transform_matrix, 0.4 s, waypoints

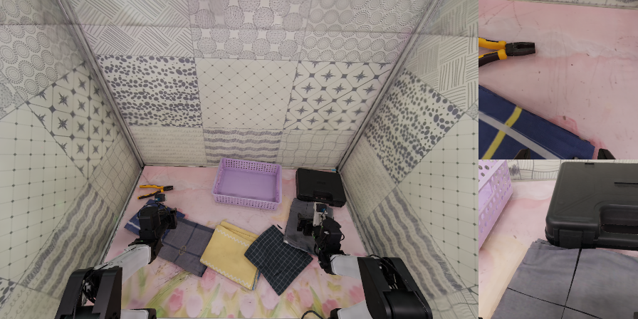R 391 -301 88, 92 0 -39, -1 -100 -2, 92. L 394 317 107, 86 0 -51, 3 -100 5, 44. Camera -47 36 888, 70 -2 -72, 0 -100 3
right matrix: 0.392 -0.008 0.920 0.391 -0.020 -1.000 0.000 -0.301 0.920 -0.018 -0.392 0.088; gripper: 0.092
left matrix: 0.507 0.025 0.862 0.394 0.056 -0.998 -0.004 0.317 0.860 0.050 -0.507 0.107; gripper: 0.044

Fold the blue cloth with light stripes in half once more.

left matrix: 0.819 -0.320 0.476 0.403 -0.291 -0.947 -0.136 0.427 0.495 -0.027 -0.869 0.124; gripper: 0.036
